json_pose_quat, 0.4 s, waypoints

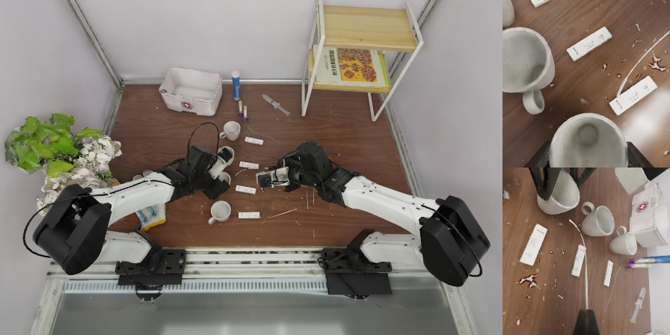R 252 -60 131, 48 62 -62, 73 10 67, 1. L 247 109 63, 39 -41 -82, -72 -69 0, 62. Camera -150 15 874, 48 -1 -88, -1 -100 1
{"right": {"position": [0.252, -0.060, 0.131], "rotation": [0.026, 0.509, 0.742, 0.436], "gripper": 0.001}, "left": {"position": [0.247, 0.109, 0.063], "rotation": [0.115, 0.877, -0.377, 0.274], "gripper": 0.062}}

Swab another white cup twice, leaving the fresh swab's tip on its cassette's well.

{"right": {"position": [0.264, -0.073, 0.111], "rotation": [-0.149, 0.568, 0.621, 0.520], "gripper": 0.000}, "left": {"position": [0.246, 0.109, 0.063], "gripper": 0.057}}
